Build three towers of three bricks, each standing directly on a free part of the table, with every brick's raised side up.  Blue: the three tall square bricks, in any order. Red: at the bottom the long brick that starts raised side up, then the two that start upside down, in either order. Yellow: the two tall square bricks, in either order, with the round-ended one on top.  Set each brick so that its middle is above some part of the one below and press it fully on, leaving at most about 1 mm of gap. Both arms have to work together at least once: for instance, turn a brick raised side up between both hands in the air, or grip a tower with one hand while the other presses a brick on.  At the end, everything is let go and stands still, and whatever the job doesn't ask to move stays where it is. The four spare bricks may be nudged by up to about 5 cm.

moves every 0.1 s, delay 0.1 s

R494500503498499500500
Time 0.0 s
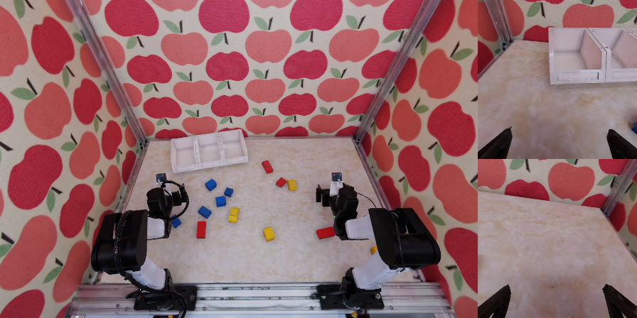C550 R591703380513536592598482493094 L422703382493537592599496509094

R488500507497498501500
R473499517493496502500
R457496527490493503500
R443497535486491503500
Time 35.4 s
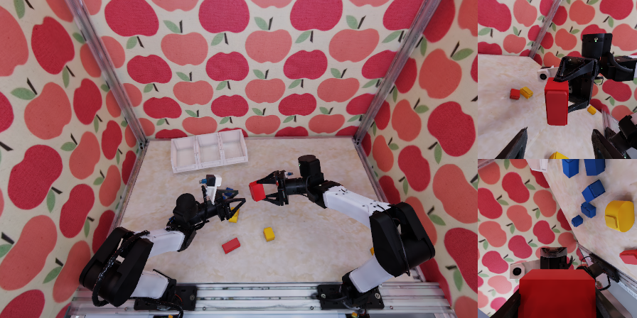C550 R512676358404528507521585451063 L497674351590501543537448423064

R498497499500498502490 L501501498
R499498498
R499499498500497502490
R499499498
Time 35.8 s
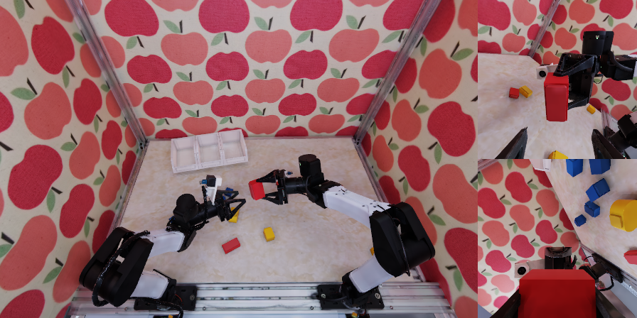C550 R512675358404527507520585451063 L497674351591501542537448423064

hold
hold
hold
hold
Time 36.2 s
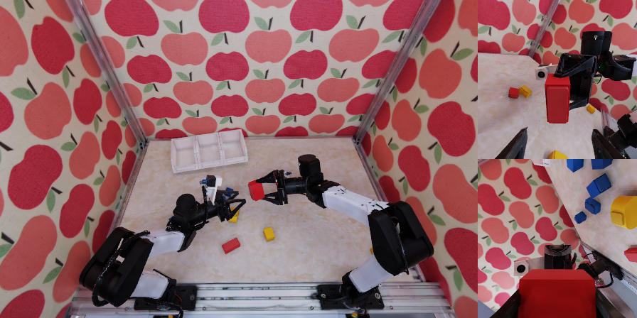C550 R511675357403525505520585451063 L497674351591501542537448423064

hold
L507501504
L514502508500501500500
L526501514501502500500
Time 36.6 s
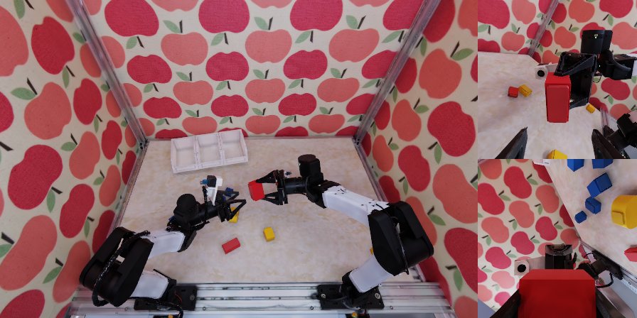C550 R511675357403525505520585451063 L499676350592503540536447423064

L533496522
L532490522504499498500
L526488521505498497500
L516489517505497497500
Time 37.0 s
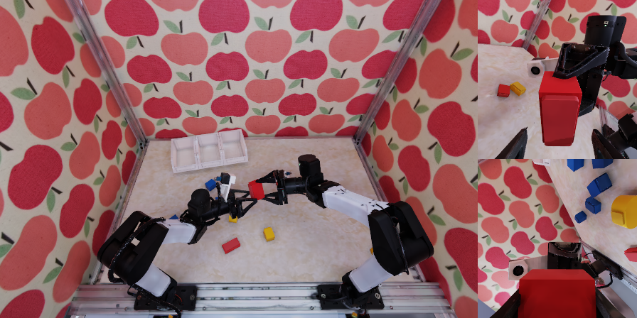C550 R511675357403525505520585451063 L509678354593505536533446423064

L511490515504496498500
L506490511504497498500
L503490509504497498500
L501492509503497498500
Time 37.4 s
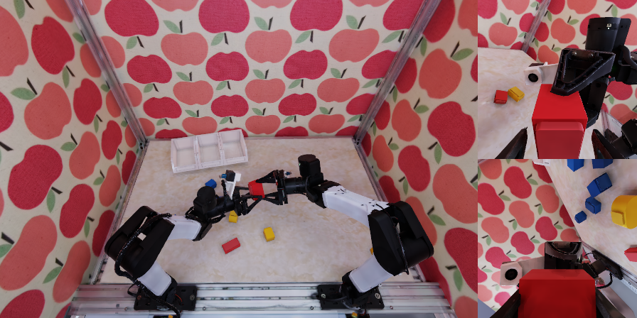C550 R511675357403525505520585451063 L512677355593504537533447422064

L501494508503497498500
L501494508503498498500
L501493507503498498500
L501493506503498498500
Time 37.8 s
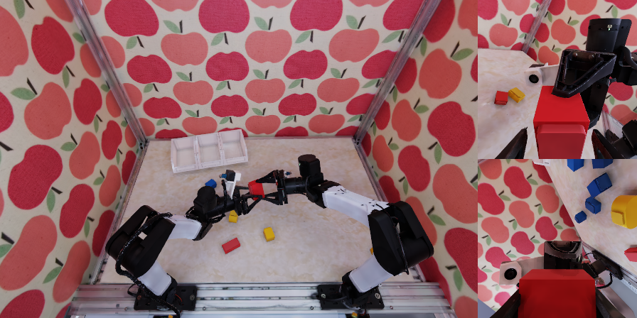C550 R511675357403525505520585451063 L512677356593504538534447422064

L500493504503498499500
L500496502
hold
hold
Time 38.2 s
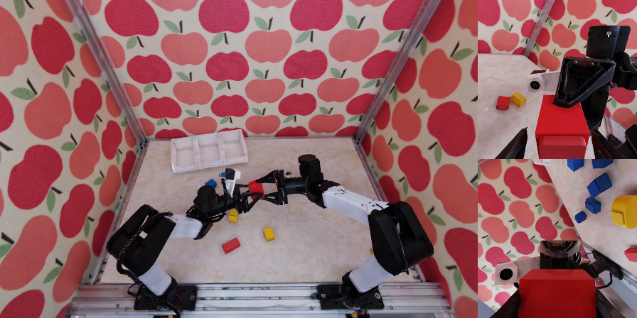C550 R511675357403525505520585451063 L512675357592502539535448422064

hold
L501499500500501500460
L501499500500501500460
L500500500500501500474
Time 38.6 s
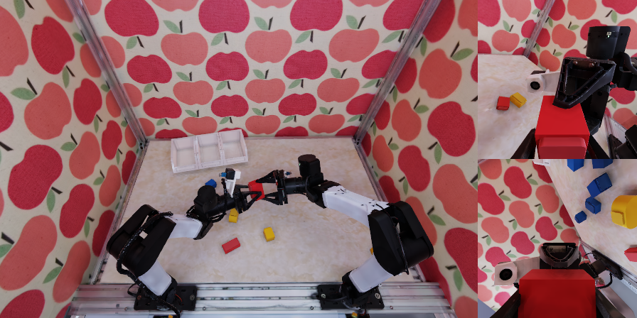C550 R511675357403525505520585451062 L512675357592502539534448422031

L500501500500500500488
L500501501500500500489
L500501501500500500489
hold
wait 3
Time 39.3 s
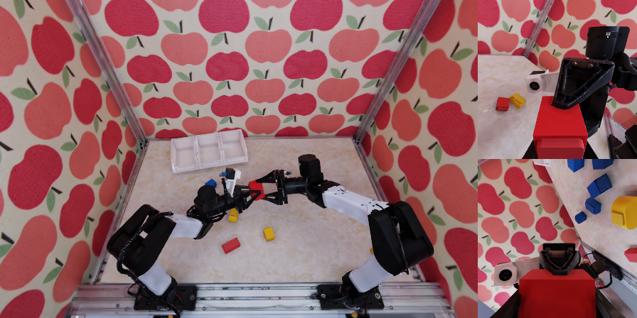C550 R511675357403525505520585452062 L512675357592501539534448421031

R500500500500500500526
R500500500500501500526
R500500500500501500518
hold
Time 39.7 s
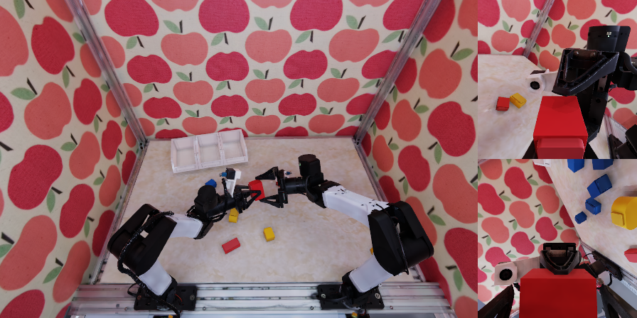C550 R511675357403525505520585452087 L512675358592502539534448422031

hold
hold
hold
hold
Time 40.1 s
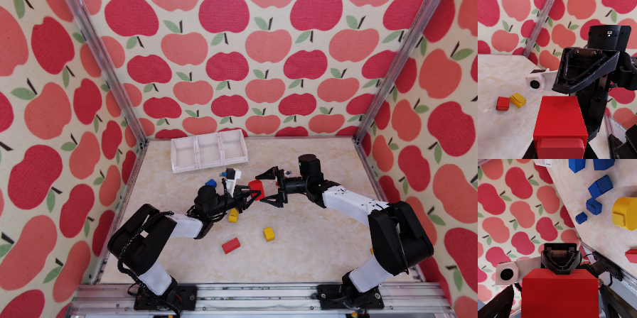C550 R511675358403525506519586452087 L512675358592502539534448422031

hold
hold
hold
hold
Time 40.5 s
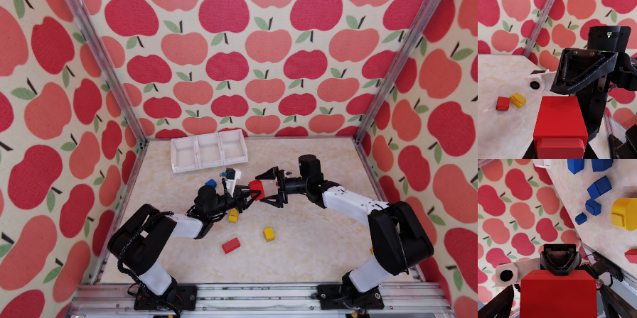C550 R512676358403525506519585451087 L512675358592502539534448422031

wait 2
R506499502 L498501497499501503490
R512498505 L496504494499501506490
R529499508502499497500 L491509487497503515490
R543499510503498494500 L486513479496505522490
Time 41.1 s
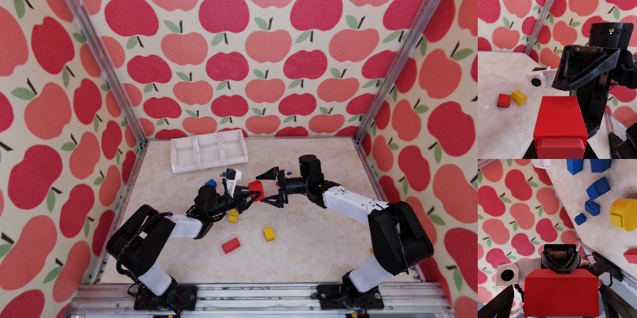C550 R513676358404526507520585451087 L512677357592505539536448422031

R553498506509496482500 L480521473494508532490
R556498497514494472500 L477532470492509538490
R557504486516492464496 L474544466488510544490
R561513478515493459500 L470555460485510547490
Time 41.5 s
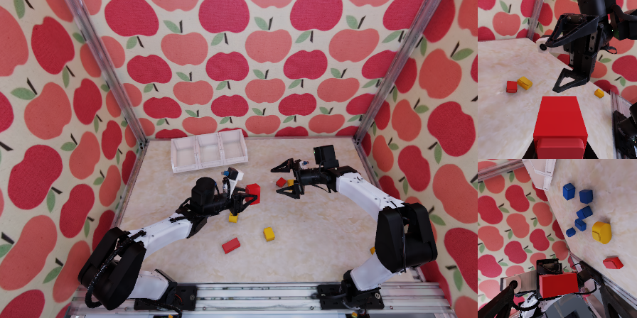C550 R531673365411544514537586464086 L507676351589531533544461419031

R565518475514493456491 L466558456484509549490
R566517476514494454493 L463555453485509550490
R567513479515494454490 L461549452487510549490
R568510481516495454493 L459545455488509549490
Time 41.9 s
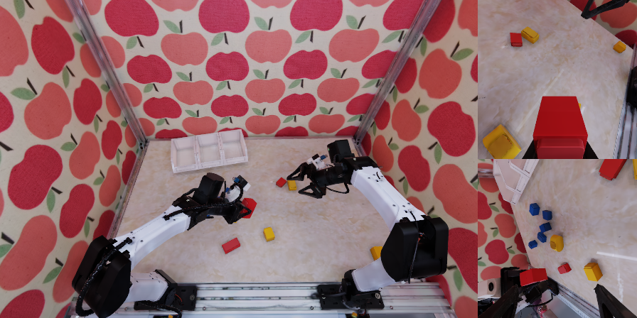C550 R549677360435573522570568480075 L501687341570569521551473419031

R570508485517495454490 L457546458488508549490
R571508487517496454493 L455548459487508550490
R568511487514497456492 L455544462488507548490
R565512488512498458495 L456538466490507546490
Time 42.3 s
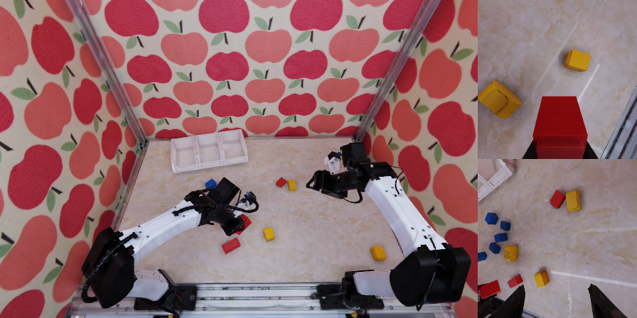C550 R565676357465586536591540493064 L495696332541591509552486416031

R556509492511498464500 L461531473492505539490
R549505496510498469500 L466526478493504533490
R538502500507499479500 L472521485495502523490
R530500502503499487500 L477517489497500515490
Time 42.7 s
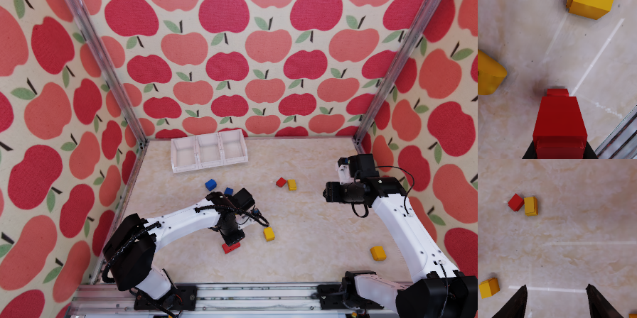C550 R580679353492588546600510498060 L489706325509600502548497412031

R520501502501500493500 L482510492498499510490
R511501501499499496500 L483508491497499508490
R505502500 L485507490497499507490
R504502499 L485507490496499507490
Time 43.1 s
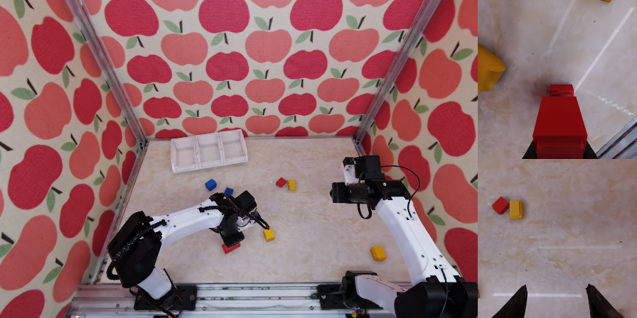C550 R585678354499587549600502499060 L487708325504600502547500412031

R504502499 L486507490496499507490
R504502499 L486506490496499507490
R503502499 L487506490496499506490
R502502499 L489505492497499505490
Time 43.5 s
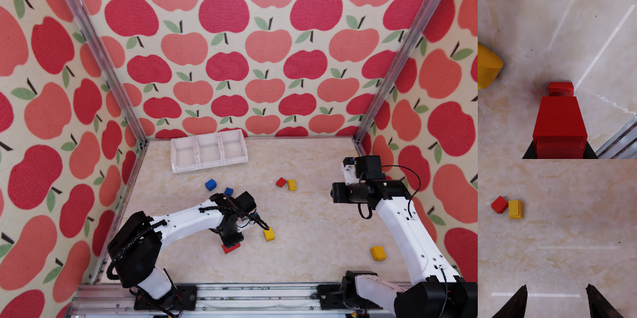C550 R586678354499587549600501499060 L486709324502600501548500412031

R501502499 L493503495498499504490
R500502499 L497501498
hold
hold
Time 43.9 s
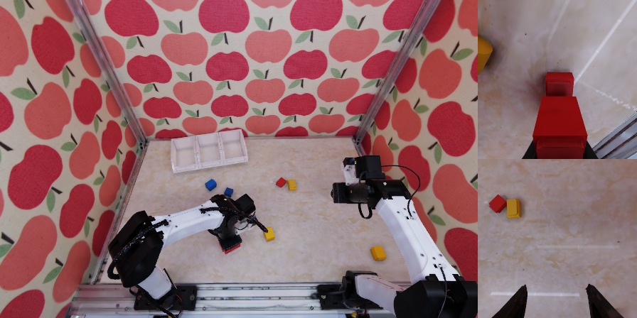C550 R586679354500588548600501499060 L484710322498600499548500412031

L502499501
L502499501
L502499501
L502499501
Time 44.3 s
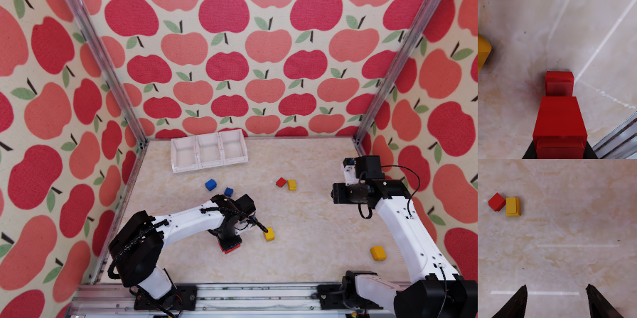C550 R586679354500588548600501499060 L484710322498600499548500412031

L502499501
L502499501
L501499501
L501499502
L501499501
L501499501
L501499501
L501499501
L501499501
L503501502500501498490
L505504503
L506507504
L506509504501502498490
L505509503
L503508502
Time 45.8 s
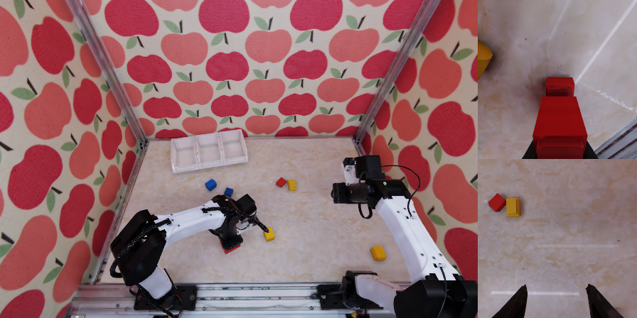C550 R586679354500588548600501499060 L486711323500600500548500412031

L500508500
L498507499
L497507497
L496507497
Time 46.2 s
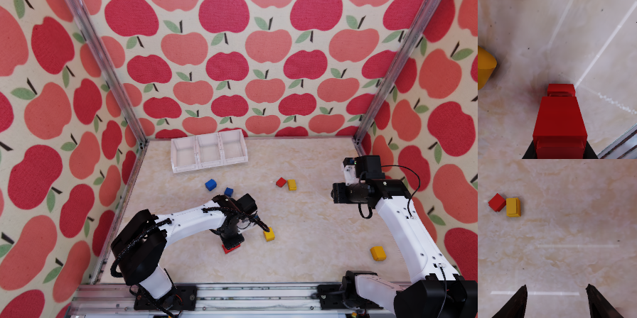C550 R586679354500588548600501499060 L486711324501600501548500412031

L496507497
L497506497
L499503498
L500501499
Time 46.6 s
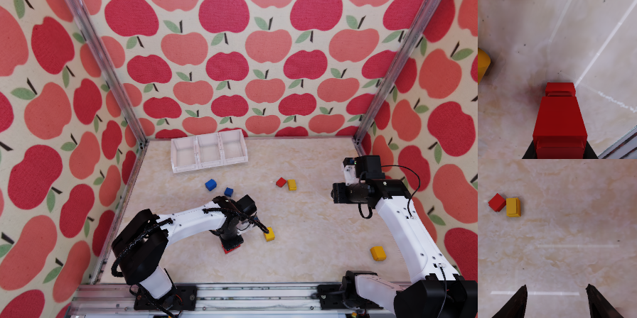C550 R586679354500588548600501499060 L486712323500600500547500412031

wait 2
L500502499
L500503499
L500504499
L501505500
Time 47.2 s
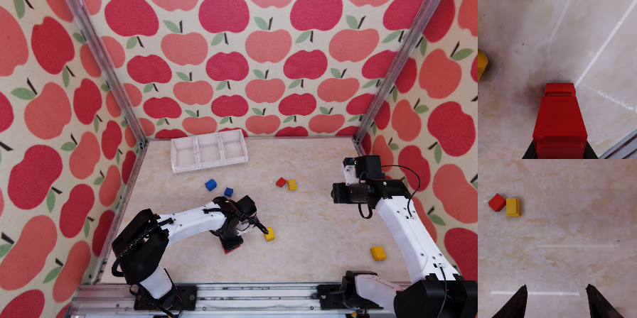C550 R586679354500588548600501499060 L485713323500600500547500412031

L501505500
L501505500
L501506500500503499490
L501507499499505500490
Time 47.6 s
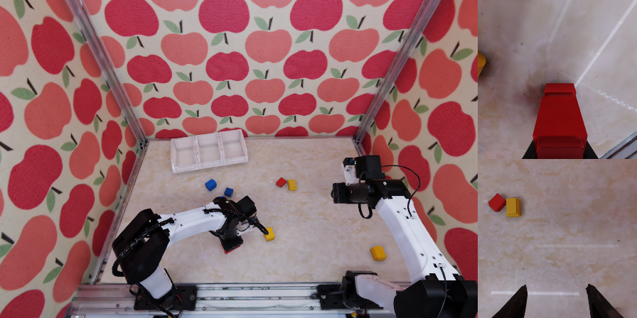C550 R586679354500588548600501499060 L485713323500600500546500411031

L498509497498500501490
L497511495497495502490
L496512494497492502490
L495513492496497503490
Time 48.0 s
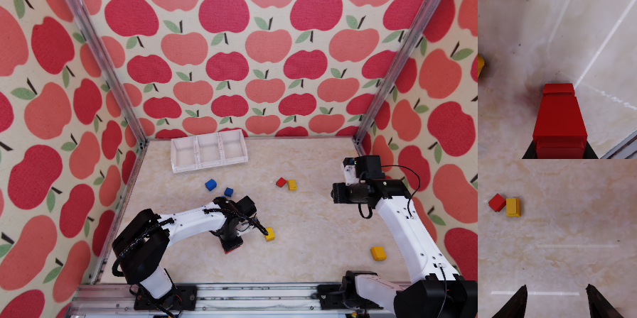C550 R586679354500588548600501499060 L485714323500600500546500411031

L493515491495503503490
L492516490495506504490
L492515490495501504490
L492515490495496504490
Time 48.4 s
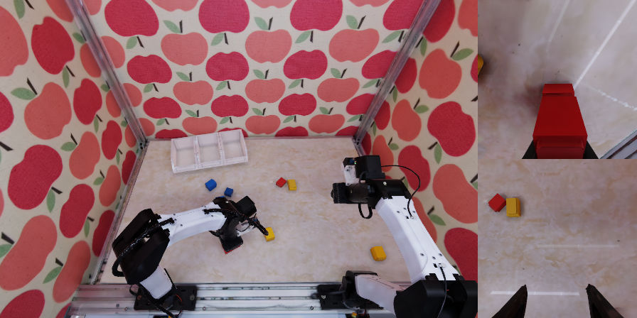C550 R586679354500588548600501499060 L486714323500600500545500411031

L491516491495497504490
L491516492496498505490
L491516492496499505490
L491516492496499505490
L491516492496499504490
L491516492496499505490
L491516492496499505490
L491516492496499505490
L491516492496499505490
L491516492496499505490
L498513498498500501490
L505509504501502498490
L505509504
L511507508503504496490
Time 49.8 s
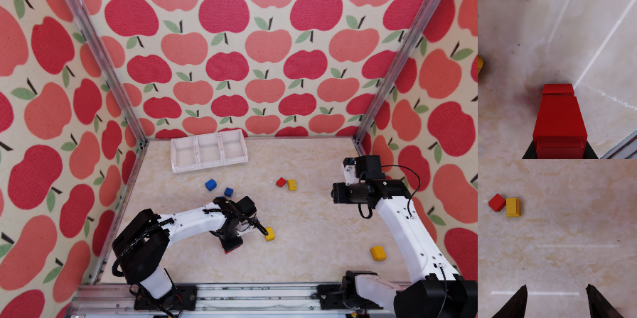C550 R586679354500588548600501499060 L486714323500600500545500411031

L515504512505504494490
L519503515506505493490
L519502515506504493490
L516502513505495494490
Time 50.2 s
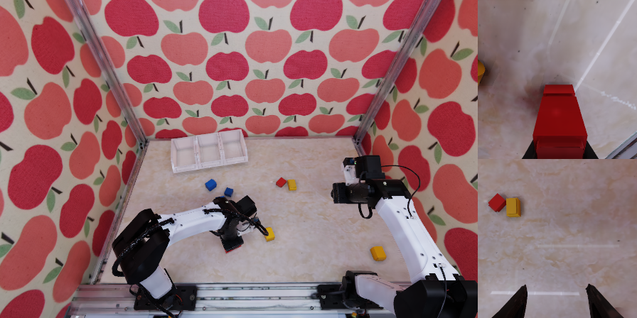C550 R586679354500588548600501499060 L488714325503600502541500409031

L512501510503487495490
L508501507502493496490
L506500506502502498490
L506501505502501498490
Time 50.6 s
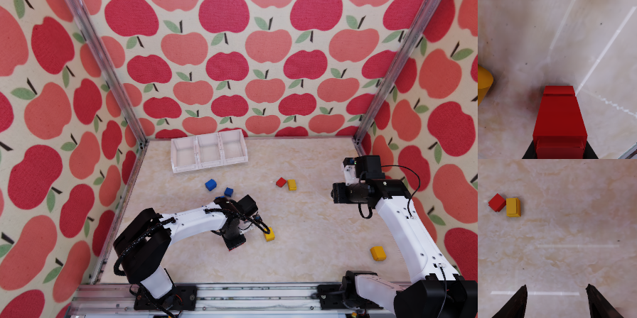C550 R586679354500588548600501499060 L489714326505600503545501411031

L506500504502496498490
L503501502501495499490
L500502500500496500490
L498503499499498501490
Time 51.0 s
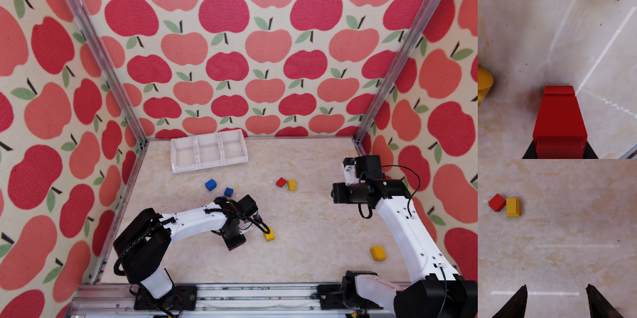C550 R586679354500588548600501499060 L489714326505600503546501411031

L496504497498499502490
L494505495498499503490
L493505494497499503490
L493505494497499503490
L493505494497499503490
L493505494497499503490
L493505494497499503490
L494505494497499503490
L494505494497500503490
L494505494497500503490
L493505494497499503490
L492508493496500505490
L490510492494500507490
L489512491493500509490
L488514490491500511490
L486516489491500512490
